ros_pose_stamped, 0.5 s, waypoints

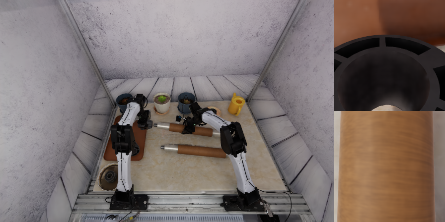R 447 -18 47, 4 57 -82, 99 -12 -3, 60. L 474 237 91, 10 -18 -98, 99 -10 12, 79. Camera -123 50 924, 65 5 -76, 1 -100 -5
right_pose: {position: {x: 0.4467, y: -0.0176, z: 0.0468}, orientation: {x: -0.717, y: -0.630, z: -0.213, w: 0.208}}
right_gripper: {position: 0.0598}
left_pose: {position: {x: 0.4744, y: 0.2372, z: 0.0913}, orientation: {x: 0.742, y: 0.662, z: -0.023, w: 0.101}}
left_gripper: {position: 0.0788}

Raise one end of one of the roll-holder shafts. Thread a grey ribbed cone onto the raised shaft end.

right_pose: {position: {x: 0.4467, y: -0.0176, z: 0.0469}, orientation: {x: -0.717, y: -0.630, z: -0.213, w: 0.208}}
right_gripper: {position: 0.0193}
left_pose: {position: {x: 0.4715, y: 0.2344, z: 0.0879}, orientation: {x: 0.745, y: 0.659, z: -0.022, w: 0.101}}
left_gripper: {position: 0.0625}
